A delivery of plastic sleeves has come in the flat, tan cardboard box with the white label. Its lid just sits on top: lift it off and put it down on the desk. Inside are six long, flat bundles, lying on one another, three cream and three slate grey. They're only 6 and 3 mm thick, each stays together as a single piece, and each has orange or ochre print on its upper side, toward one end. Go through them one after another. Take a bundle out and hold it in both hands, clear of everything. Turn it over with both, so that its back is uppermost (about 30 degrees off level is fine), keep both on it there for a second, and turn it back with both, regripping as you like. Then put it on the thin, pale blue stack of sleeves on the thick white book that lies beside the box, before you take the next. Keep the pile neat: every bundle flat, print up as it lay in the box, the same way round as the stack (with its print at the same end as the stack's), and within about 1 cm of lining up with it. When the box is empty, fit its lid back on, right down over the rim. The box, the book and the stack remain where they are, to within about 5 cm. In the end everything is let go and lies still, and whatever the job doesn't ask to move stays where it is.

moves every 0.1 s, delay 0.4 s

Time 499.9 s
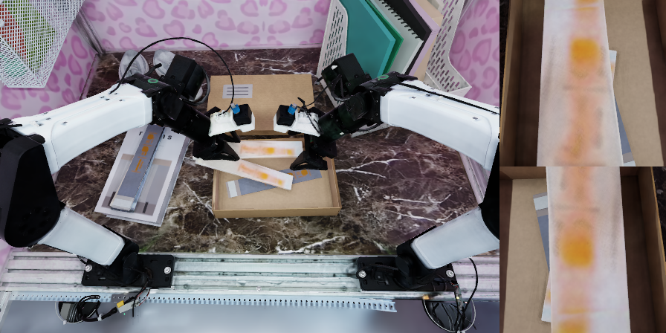C561 R516642343437578501503502600089 L487642344564577497496500400043

R500506502498501499474
R501507502498501499486
R501506501
R501502501
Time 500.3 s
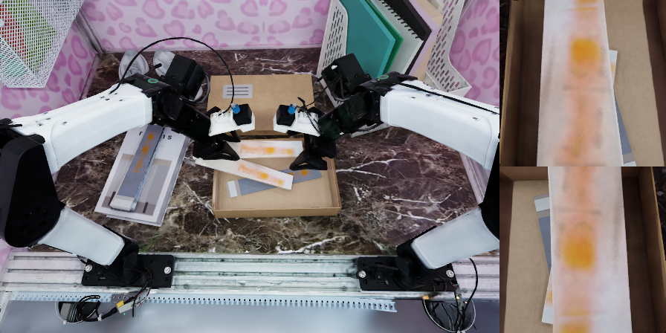C561 R516642343437578501503502600083 L487642344564577497496500400043

R501501501499500499460
R501501501499500499460
R501501501499500499479
R502501500499501500488
